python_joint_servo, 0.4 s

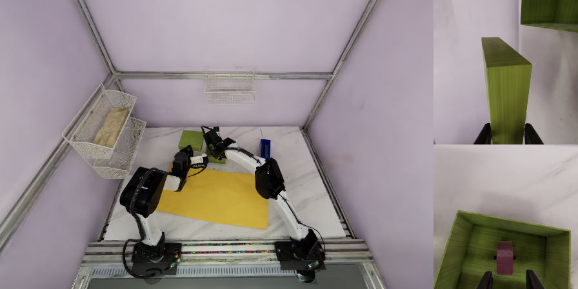R joints 41 144 129 -40 25 28, 514 43 75, 66 2 -75, 6 -100 3, 31. L joints -16 105 40 51 -10 89, 468 195 116, 96 -11 -25, -24 5 -97, 30. Camera -122 60 885, 63 -1 -78, -1 -100 1
right.servo_j([0.710, 2.513, 2.253, -0.697, 0.430, 0.494])
right.gripper.move(0.031)
left.servo_j([-0.280, 1.833, 0.705, 0.885, -0.174, 1.552])
left.gripper.move(0.030)

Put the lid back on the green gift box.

right.servo_j([0.600, 2.131, 1.689, -0.247, 0.267, 0.125])
left.servo_j([-0.350, 1.822, 0.756, 0.782, -0.231, 1.493])
left.gripper.move(0.026)
